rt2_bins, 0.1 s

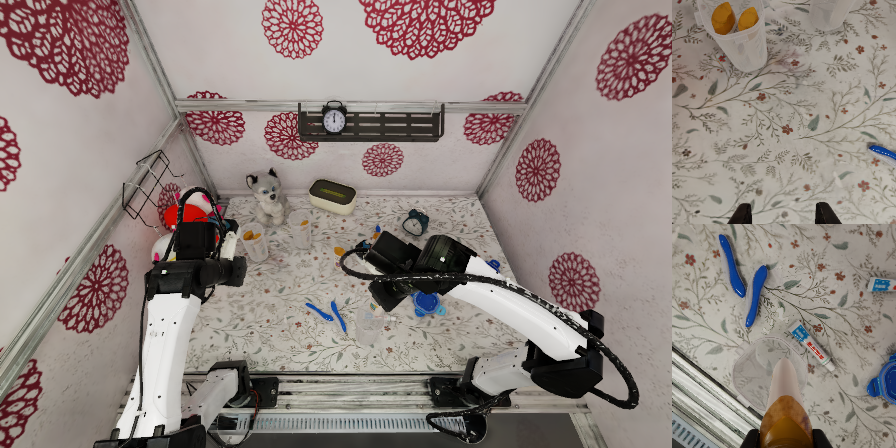R 168 -56 268, 26 22 -94, 64 -77 0, 22. L 240 302 261, 57 -8 -82, -14 -99 0, 31. Camera -130 53 879, 64 0 -77, 0 -100 0

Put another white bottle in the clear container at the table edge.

0 129 129 125 129 127 129 207 128 128 128 128 128 128 171
